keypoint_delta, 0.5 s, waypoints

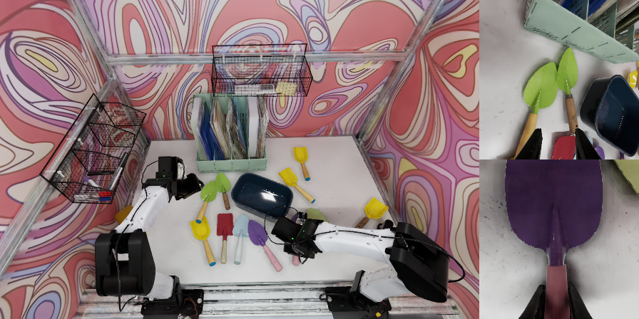R 197 856 269, 9 97 22, 97 -3 -25, 21. L -178 741 470, 38 77 51, 84 -52 15, 31. Camera 872, -1 78 63, 100 2 0

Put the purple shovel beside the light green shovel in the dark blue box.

R498405503509500496481502506 L513514503526495471541499468
